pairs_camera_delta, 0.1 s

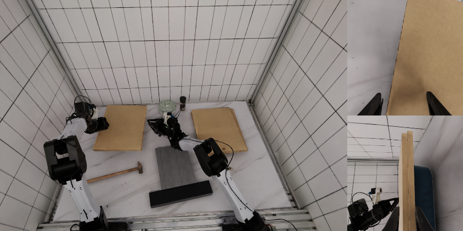R -139 41 1058, -83 -35 44, 11 66 74, 24. L -402 63 1020, 9 14 99, 96 -27 -5, 59. Camera 919, 0 -65 -76

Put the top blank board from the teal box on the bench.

R: position x=-12 y=+6 z=-8 rotation rx=+1.4 ry=-3.0 rz=-0.9 grip=-1 | L: grip=+1
